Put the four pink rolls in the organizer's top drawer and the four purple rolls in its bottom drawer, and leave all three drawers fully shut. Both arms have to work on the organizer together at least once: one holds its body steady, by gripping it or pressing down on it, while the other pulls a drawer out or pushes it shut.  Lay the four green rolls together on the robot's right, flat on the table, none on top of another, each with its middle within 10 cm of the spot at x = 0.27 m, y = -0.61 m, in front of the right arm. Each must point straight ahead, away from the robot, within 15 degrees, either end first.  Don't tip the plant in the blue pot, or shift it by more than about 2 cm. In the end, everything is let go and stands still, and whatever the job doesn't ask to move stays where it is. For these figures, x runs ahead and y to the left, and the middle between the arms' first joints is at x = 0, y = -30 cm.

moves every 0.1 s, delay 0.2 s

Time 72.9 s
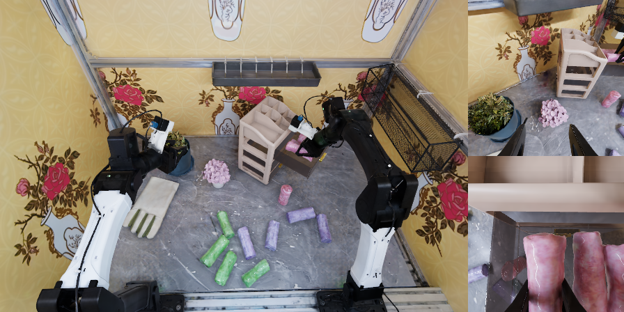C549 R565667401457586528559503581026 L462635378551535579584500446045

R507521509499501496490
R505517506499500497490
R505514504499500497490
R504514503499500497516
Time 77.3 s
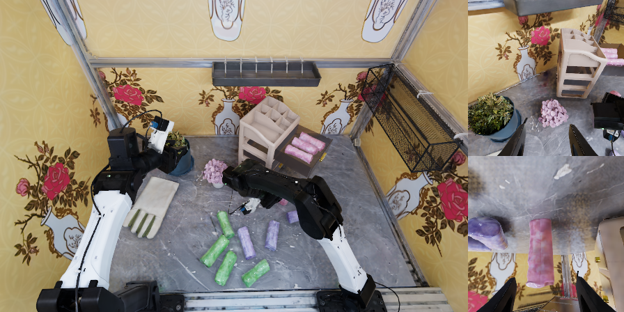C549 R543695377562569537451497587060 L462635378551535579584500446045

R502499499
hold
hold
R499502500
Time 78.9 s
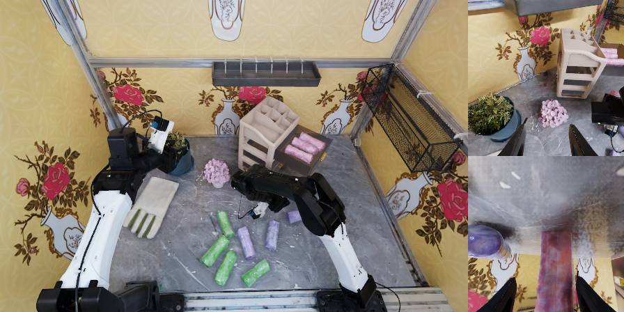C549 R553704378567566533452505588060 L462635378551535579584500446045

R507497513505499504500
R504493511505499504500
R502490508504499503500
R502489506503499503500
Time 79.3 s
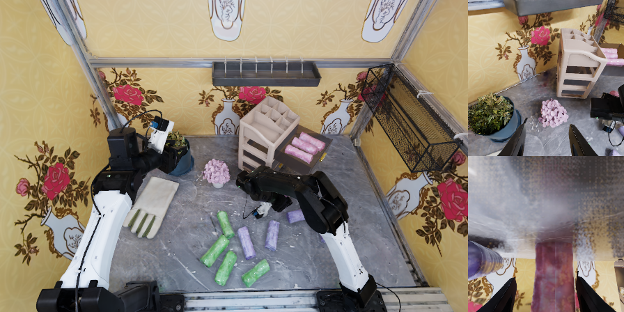C549 R556708380566567535451503587060 L462635378551535579584500446045

R502490505503500503500
R503490505503500503500
R503491504503500502460
R502494502502500501460
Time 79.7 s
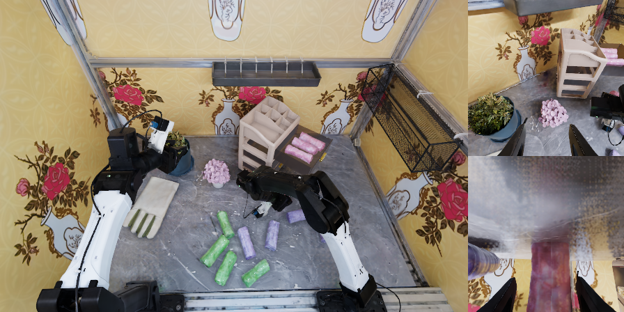C549 R556708381565567536451501587060 L462635378551535579584500446045

R500498501501500500460
R500500500500500500471
R500501500500500500472
R500500500500500500472
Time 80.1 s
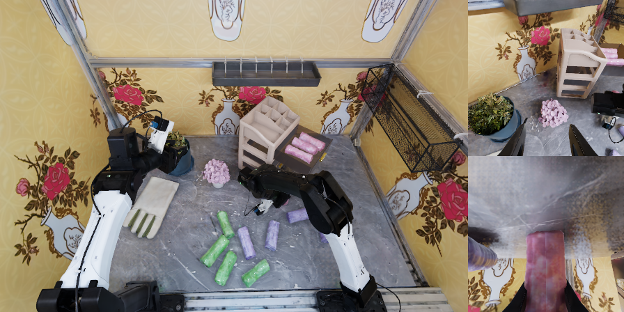C549 R556705382564568537451498587029 L462635378551535579584500446045

R501500499
hold
hold
hold
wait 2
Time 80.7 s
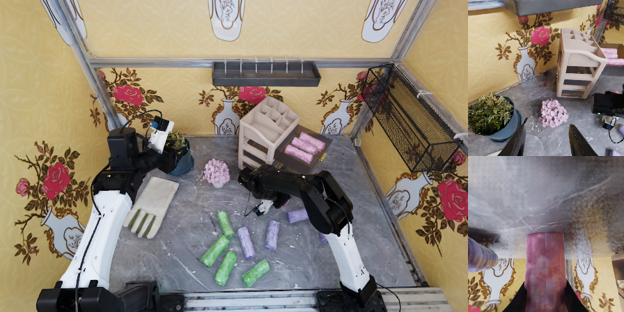C549 R556706382564568537451499587029 L462635378551535579584500446045

R495483498
R491466496
R487450491503503507490
R486441487505506514490
R487444480507509522490
R489452478507511528490
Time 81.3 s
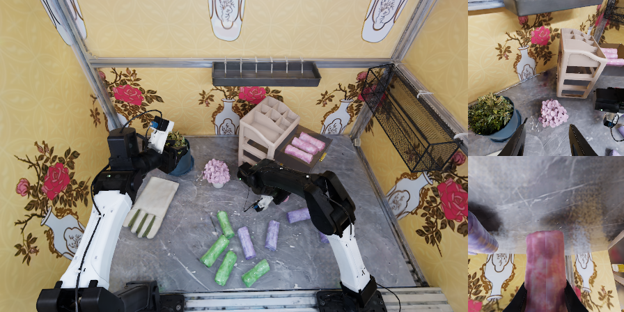C549 R555697382562568538452495588029 L462635378551535579584500446045

R489459477503513533490
R490463477499513537490
R491464479492513541490
R492460483488514545490
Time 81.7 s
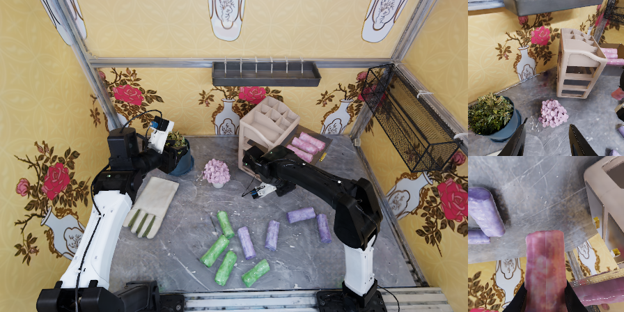C549 R553677377545579542464473589029 L462635378551535579584500446045

R491460490486514546490
R490462493486513546490
R490471495485512544490
R489476498485512542490
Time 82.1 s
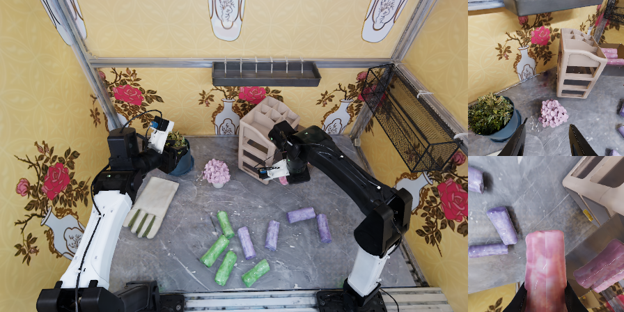C549 R557663375516593532490469595029 L462635378551535579584500446045

R488477502486513542490
R487477507487513542490
R488481513486514542490
R487486517486514542490
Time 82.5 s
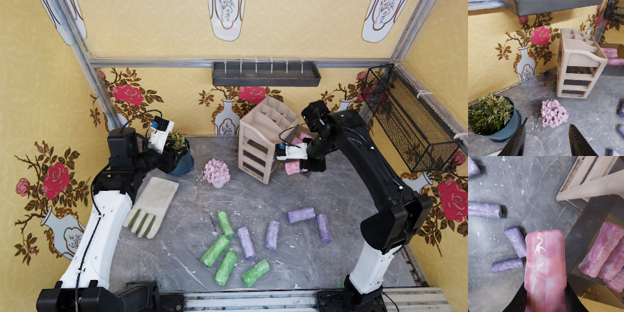C549 R562655375485596523516480597029 L462635378551535579584500446045

R486491521486513539490
R485493523486513537490
R485494527487513531490
R487496529487514527490
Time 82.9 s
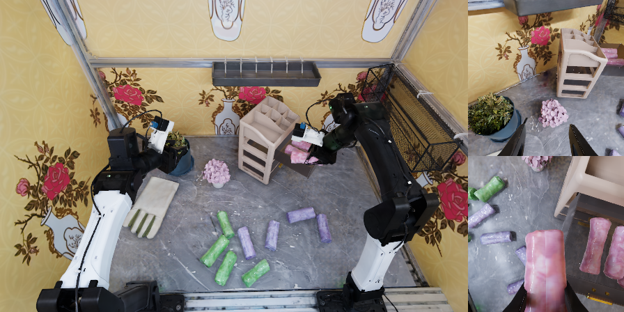C549 R565651380459589518537498593029 L462635378551535579584500446045

R488500531487514524490
R490504533486515523490
R491506531487514521490
R491507530488513519490
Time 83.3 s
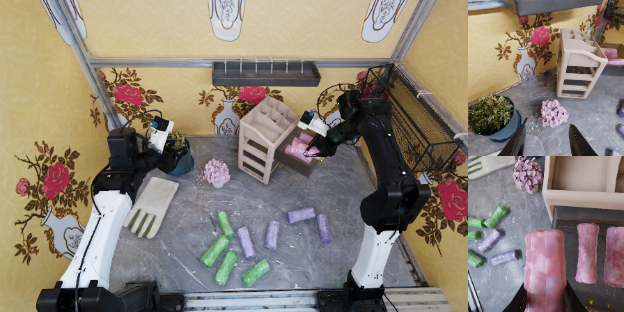C549 R565652388445582517550516585029 L462635378551535579584500446045

R490503521492508515490
R488498516496504513490
R488496512499501511490
R489497510500500510490
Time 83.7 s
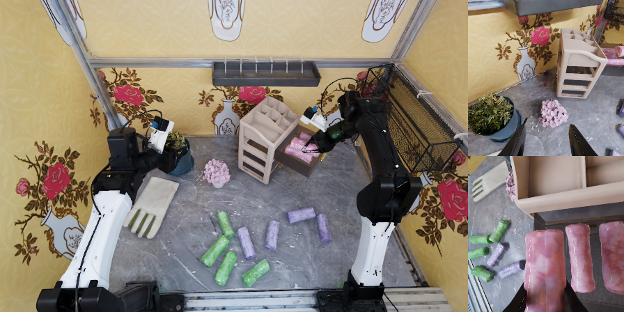C549 R566655393440578516558529576029 L462635378551535579584500446045

R490499510500500509490
R490499510500500509490
R491500509500500507490
R493500507500500506490
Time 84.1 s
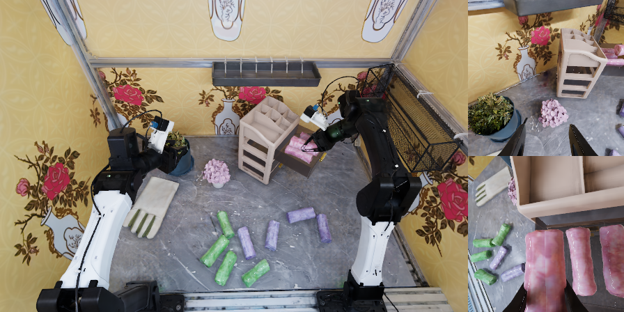C549 R565654394437576516558532575029 L462635378551535579584500446045

R496498504501499504490
R497496501
R499497500
hold
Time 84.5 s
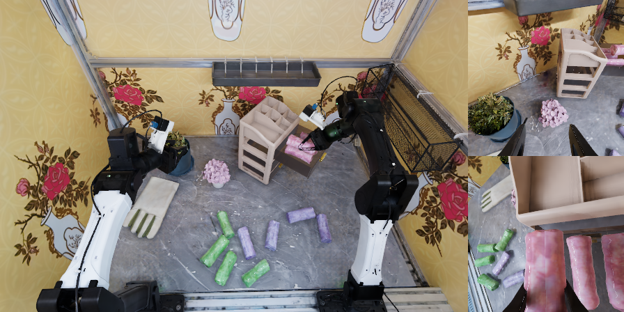C549 R563655396433573516556535575029 L462635378551535579584500446045

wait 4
R499512500498499496490
R496524501496498494490
R494536501494497492490
R493545502493497490490
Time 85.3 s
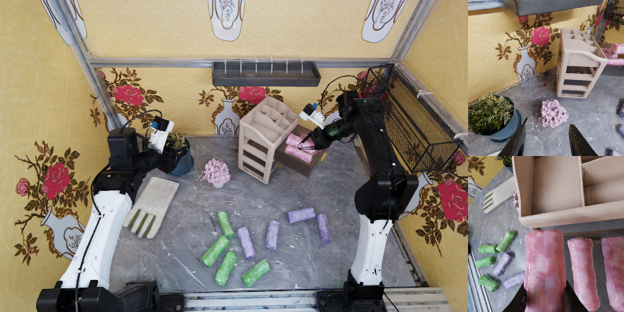C549 R563654396433572516556535575028 L462635378551535579584500446045

R492545500493496490490
R494539500495497491490
R497529499498498493490
R499522499499499494490
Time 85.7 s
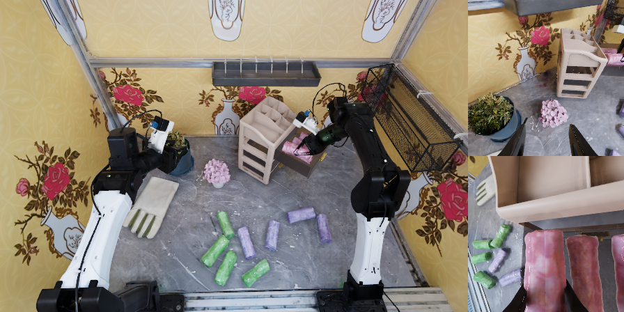C549 R561666397437577509555537574028 L462635378551535579584500446045

R499514499500499495490
R499507498501499496490
R498505497501499497490
R498506495500499497490
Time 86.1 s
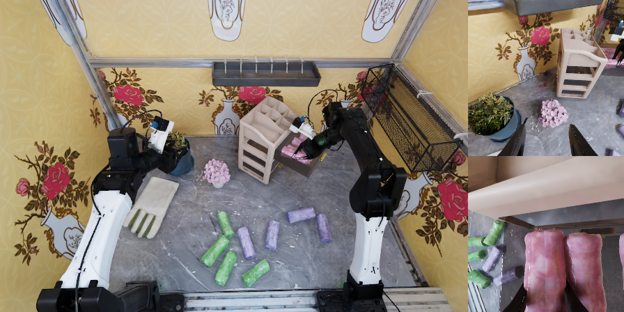C549 R561670397438578508556537574028 L462635378551535579584500446045

R498504495500499497516
R498501495500499497516
R498500495500499497514
R499500495500499497500
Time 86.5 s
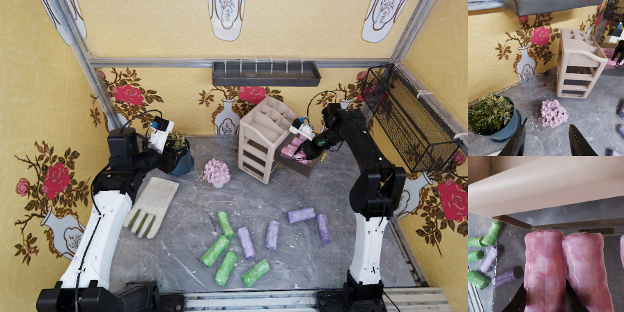C549 R561672397438578508556537574036 L462635378551535579584500446045

R499500495500499497500
R500499496
R507480496503501501500
R513462497506503506500
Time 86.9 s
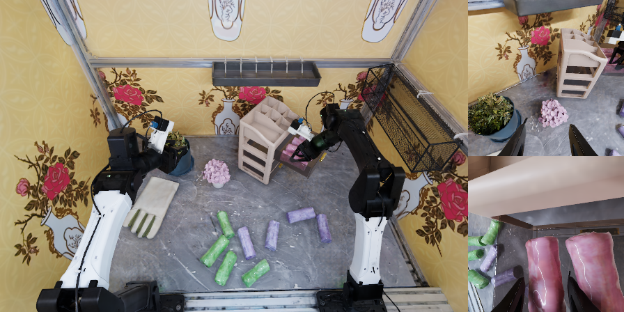C549 R560672397440579507556536574043 L462635378551535579584500446045

R524445496511504508518
R532433496514505510518
R541436494518504507510
R543446491520501505500
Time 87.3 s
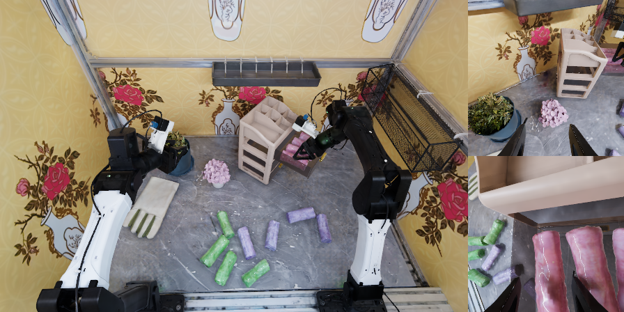C549 R566662396438577515558532575060 L462635378551535579584500446045

R542460489521499502500
R542469490522498500500
R536489494519498500508
R531502499516498500508
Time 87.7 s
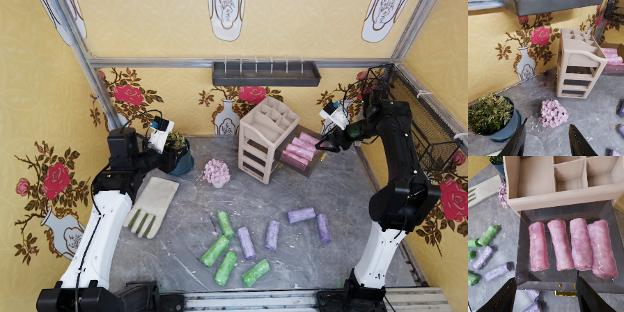C549 R580648394439572532561517578061 L462635378551535579584500446045

R519517503513497500509
R511524507511497500506
R505537508509497501500
R504544509509498501500
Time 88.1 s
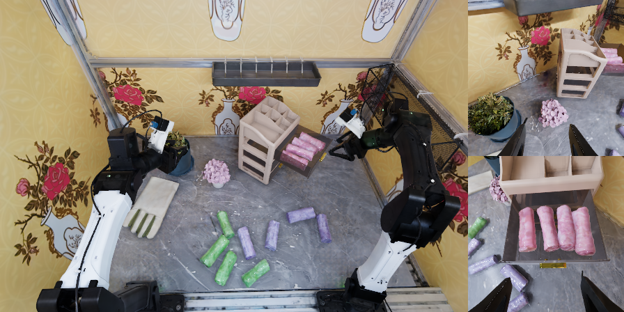C549 R590653390440570539561507579073 L462635378551535579584500446045

R504539510509499502500
R504530512509500502500
R504510514510500502500
R503496512509500502500
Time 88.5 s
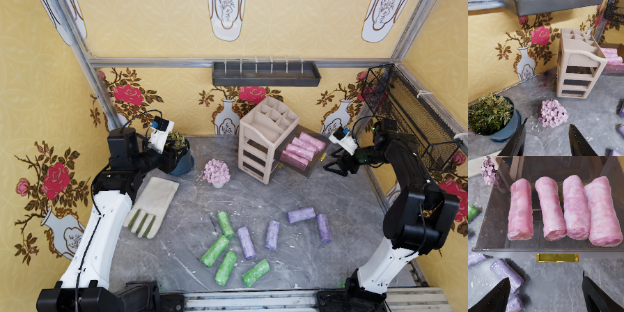C549 R589669389440570538559507580073 L462635378551535579584500446045

R503489510507500502500
R502490506505500503500
R501491505504500503500
R501491504504500503500
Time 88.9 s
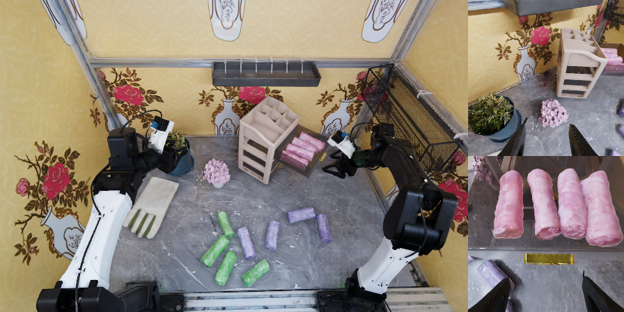C549 R590671391441569542559503580073 L462635378551535579584500446045

R501493503503500503500
R501494502
R500496501
R500498501
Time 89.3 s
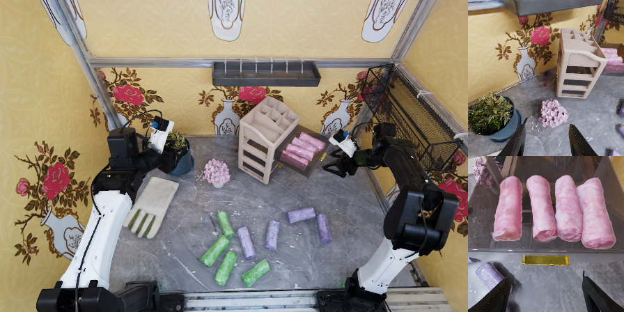C549 R590670392439567543559502580073 L462635378551535579584500446045

hold
hold
hold
R493499506
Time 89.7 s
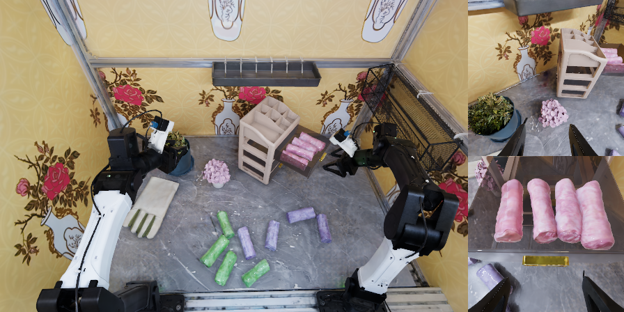C549 R590670392438566544559502581073 L462635378551535579584500446045

R485499511
R479499516
R475502518
R473506522501501502500
R473510526503502506500
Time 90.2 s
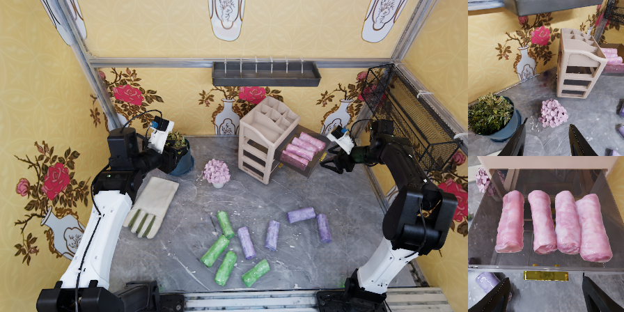C549 R586667395438564545559500581073 L462635378551535579584500446045

R469512530504502509500
R466516531504502512500
R463516531505501513500
R463516531505501514500
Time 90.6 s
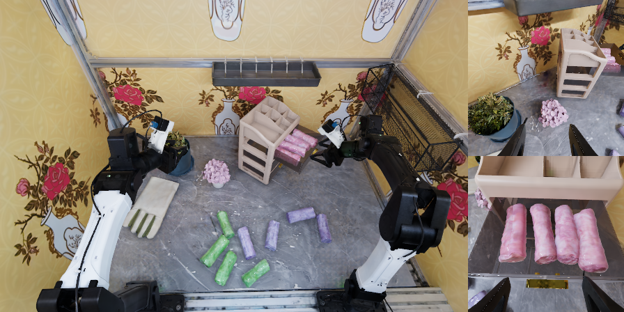C549 R578664401435558549559498581073 L462635378551535579584500446045

R465516529505501514500
R467515528505501514500
R472514524504501511500
R476512521503501509500
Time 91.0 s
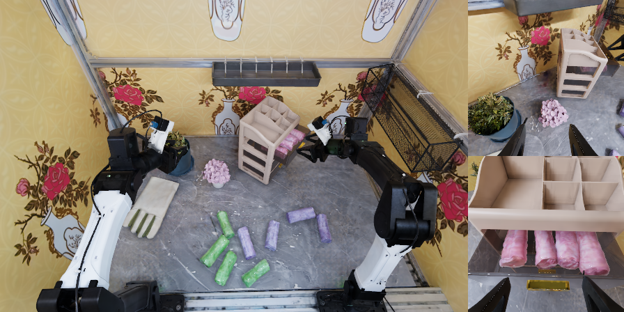C549 R567665409428545553559499581073 L462635378551535579584500446045

R480511518502501505500
R482512515500501503500
R483514514
R484513514
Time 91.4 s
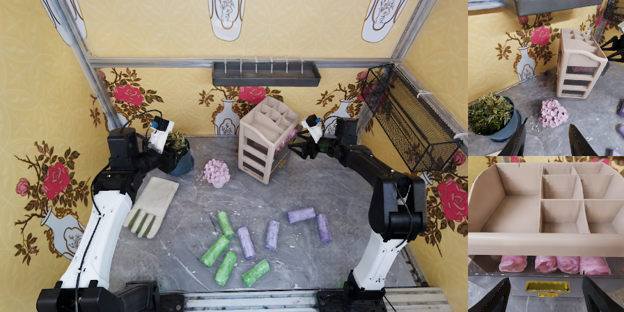C549 R560666414424536555559501581073 L462635378551535579584500446045

R489512513
R493511511499503499500
R496512510499503499500
R496512510500503498500
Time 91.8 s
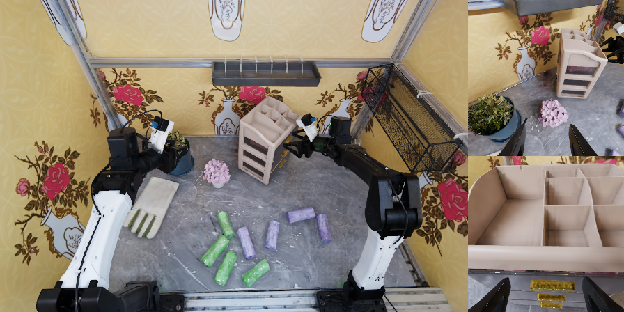C549 R556666416423535553558502582073 L462635378551535579584500446045

R496512510500503498500
R496512510500503498500
R496512510500503498460
R496512509500503499460
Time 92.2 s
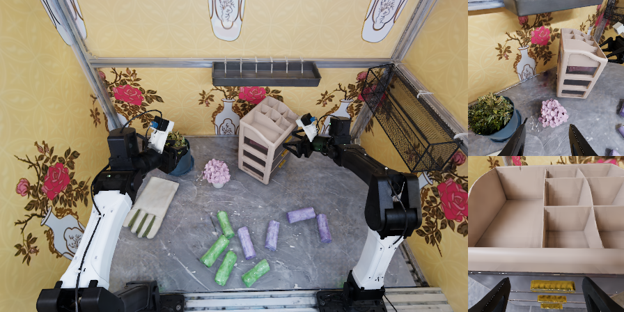C549 R556666416423535554558503581073 L462635378551535579584500446045

R497512507499502499460
R497511504499501499460
R498511503498501499460
R499511501498501499460
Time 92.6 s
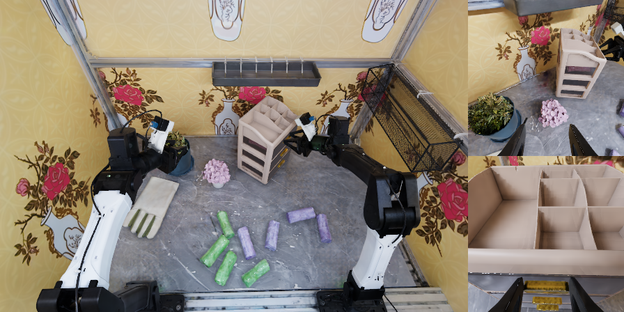C549 R556666418424535555559502580046 L462635378551535579584500446045

R500511500
R501511499
R501511499498500498490
R501511498
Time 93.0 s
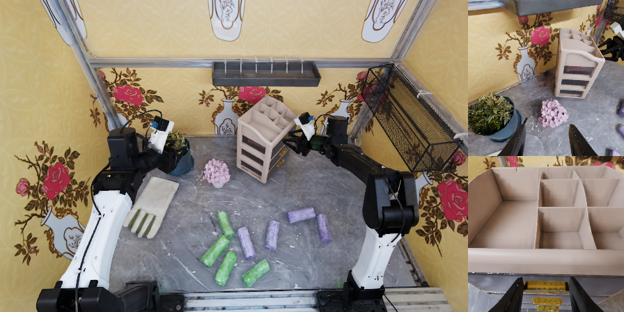C549 R555666418424534556560502580046 L462635378551535579584500446045

R501511499
R501510499
R501510499
R501510499
R501510499
R501510498
R501510498
R501510499
R501510499
R501510498497500497490
R500510497496500496490
R499510496495500495490
R499511495494500493490
R499511494493501493490
R498511493493501493490
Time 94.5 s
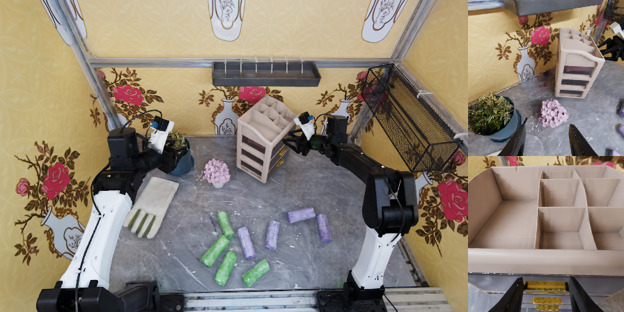C549 R555666418424535555559501580046 L462635378551535579584500446045

R498511492492501493490
R498511491492500492490
R498511490492500492490
R497512489491500492490
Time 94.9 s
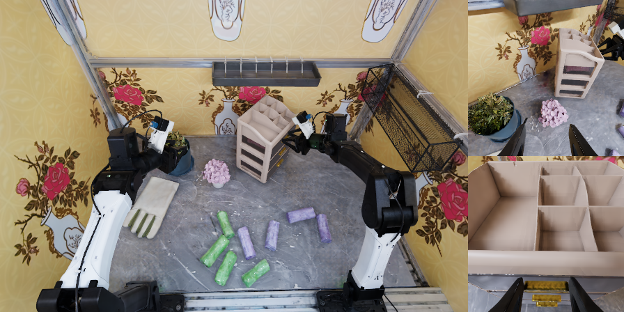C549 R555666419427540555560500580046 L462635378551535579584500446045

R497512488491499493490
R496512487491499493490
R494512484492500495490
R492512481492500496490
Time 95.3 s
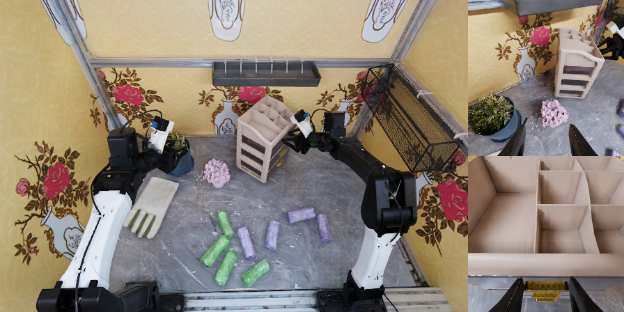C549 R555666418430546555562499579045 L462635378551535579584500446045

R490512479492501497490
R489512476492501497490
R489512475493501498490
R489512474493501498490
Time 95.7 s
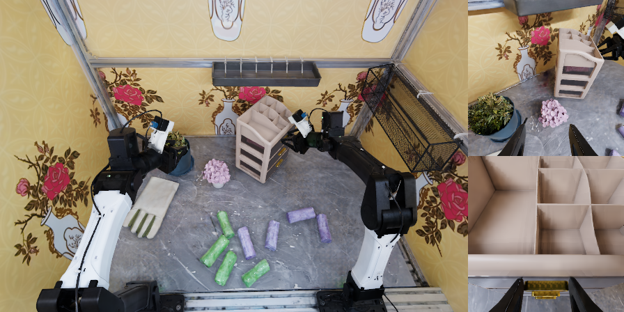C549 R554666418432547556563498577045 L462635378551535579584500446045

R488512474493502499490
R488512474493502499490
R487512474493502499490
R487512475492502499490
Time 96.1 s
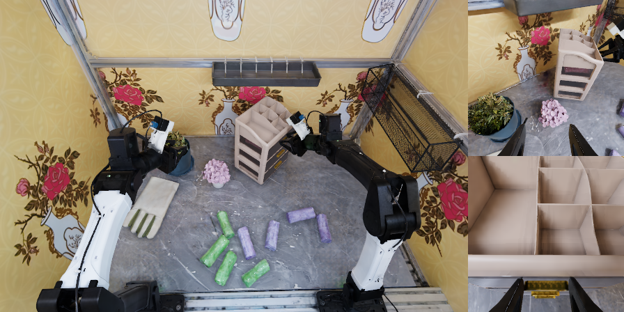C549 R552666415436548560567497574045 L462635378551535579584500446045

R487512475492502499490
R487512474492503500490
R487512474492503500490
R493514477490507501483
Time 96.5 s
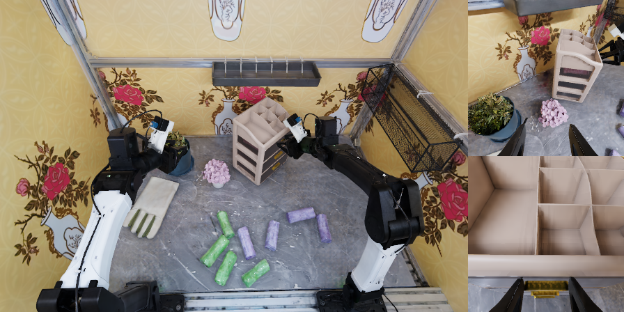C549 R549665412439547563570496571031 L462635378551535579584500446045

R496515479489508502500
R494515477489508503500
R493515476488507503500
R493515477488507504500
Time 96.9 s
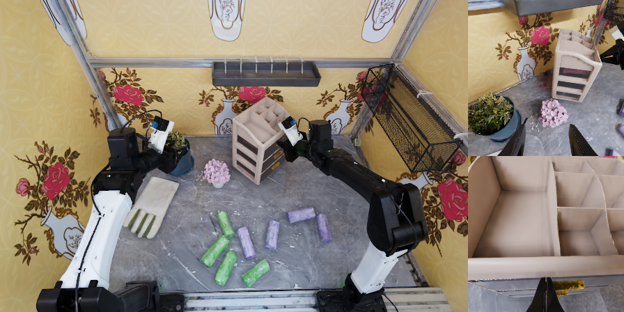C549 R545665410445547569575492566000 L462635378551535579584500446045

R498500485493509504500
R500481494500510506500
R499473496503510506500
R498471495504510507500
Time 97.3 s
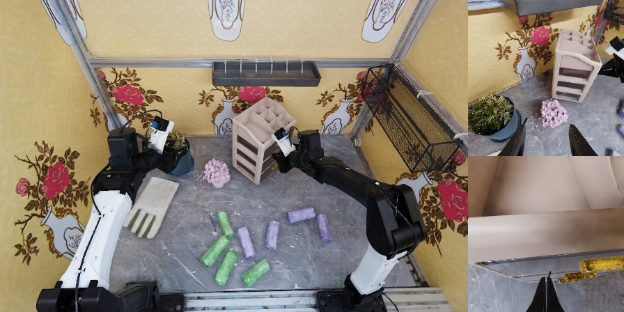C549 R542676403449558564577498563000 L462635378551535579584500446045

R498467495506510507500
R499464496507510508500
R501460499508508509500
R502457502509506509500
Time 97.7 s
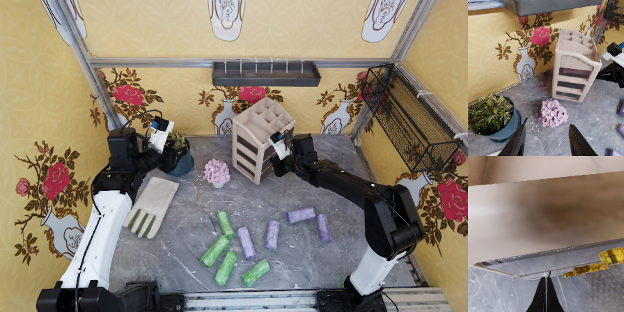C549 R540680401456561565582498557000 L462635378551535579584500446045

R503457503509504509500
R502458503509502509500
R500458502508501510500
R500458502508501510500
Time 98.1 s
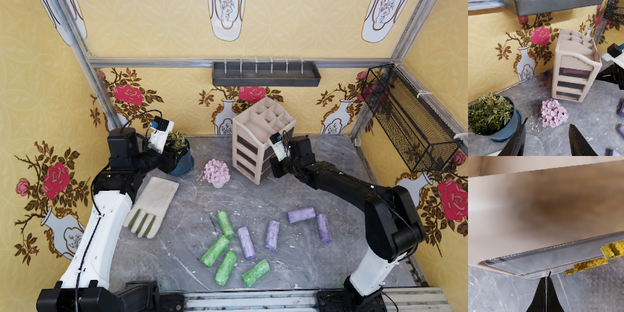C549 R540680400459561567584498554000 L462635378551535579584500446045

R501461502508501508500
R499470501506500506500
R498484501503499504500
R499496501
